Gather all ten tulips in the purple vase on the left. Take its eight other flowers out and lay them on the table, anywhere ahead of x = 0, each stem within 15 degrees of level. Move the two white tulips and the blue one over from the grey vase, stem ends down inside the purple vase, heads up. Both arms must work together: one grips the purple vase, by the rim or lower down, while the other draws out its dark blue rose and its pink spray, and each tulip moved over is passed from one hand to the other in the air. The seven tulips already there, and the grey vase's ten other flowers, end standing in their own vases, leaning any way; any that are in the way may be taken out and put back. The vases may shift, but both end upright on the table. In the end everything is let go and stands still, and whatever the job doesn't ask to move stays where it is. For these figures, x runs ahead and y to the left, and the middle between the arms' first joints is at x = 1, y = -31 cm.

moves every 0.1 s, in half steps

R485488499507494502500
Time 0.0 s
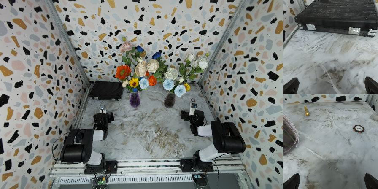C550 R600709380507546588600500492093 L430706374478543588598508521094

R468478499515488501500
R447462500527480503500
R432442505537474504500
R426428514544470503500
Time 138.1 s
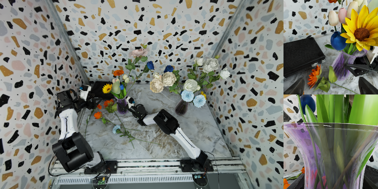C550 R461684393422467553557499582075 L430656375560532574580486441076

L534404482558544507500
L532408482553540506500
L529422481546536505500
L521446486535526502500
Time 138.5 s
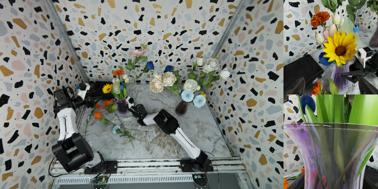C550 R461684393422467553557499582075 L433646373570519569570503429076

L514462491523518500500
L509474495515512499500
L508480497513510500500
L506482498511508500500
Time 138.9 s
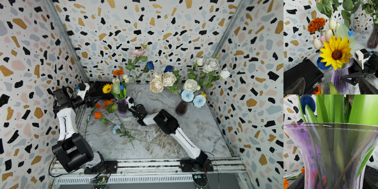C550 R461684393422467553557499582075 L434644372572516567567506426076

L506482498511508500500
L504484499508506499500
L503488501506504500500
L501494502
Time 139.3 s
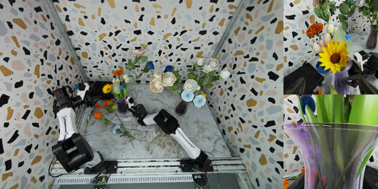C550 R461684393422467553557499582075 L435642372574513566565509425076

hold
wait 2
L499504503
hold
hold
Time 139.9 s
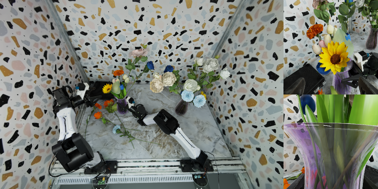C550 R461684393422467553557499582075 L435641372574513566565510425076

hold
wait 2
L504500501496494499500
L510500499494486500500
L518498498491474499500
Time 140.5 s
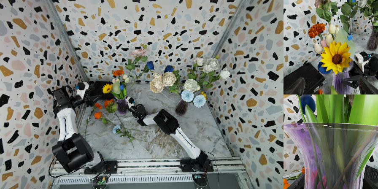C550 R461684393422467553557499582075 L435642373572513568568507427075

L526498495489464498500
L527492499487456498500
L521490505486448497500
L513498508483442493500
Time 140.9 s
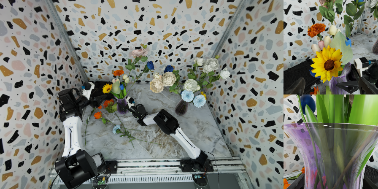C550 R461684393422467553557499582075 L442639371561517577578503438075

L506506511481438490500
L496508512482436485500
L488510513483434483500
L481512511487434481500
